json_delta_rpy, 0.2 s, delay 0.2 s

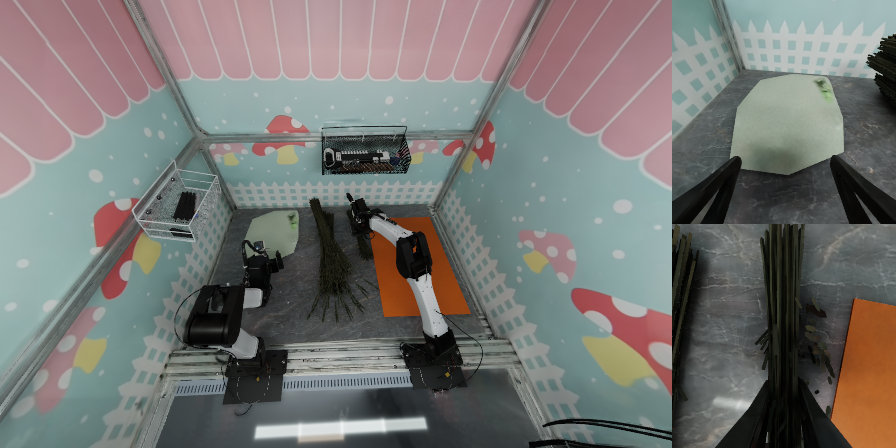R 542 -98 34, 43 6 -90, 17 -99 1, 27. L 384 319 84, 91 14 -38, 16 -99 1, 93. Camera -126 55 884, 65 -4 -76, -5 -100 2

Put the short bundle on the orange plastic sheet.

{"right": {"position": {"x": 0.0, "y": 0.2, "z": 0.5}, "rotation": {"roll": 0.2, "pitch": -0.1, "yaw": 0.0}, "grip": 0.00}}
